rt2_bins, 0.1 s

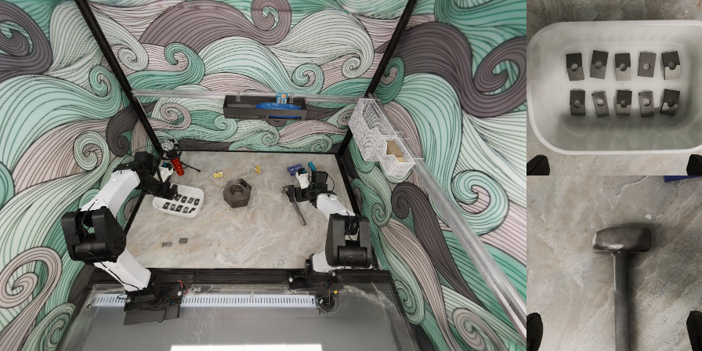R 360 -310 110, 64 22 -74, 18 -98 -13, 94. L 381 294 150, 27 -10 -96, -33 -94 0, 94. Camera -146 -61 882, 62 -10 -77, -12 -99 3

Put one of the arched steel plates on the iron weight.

0 135 129 119 128 128 127 111 135 125 121 129 130 129 114
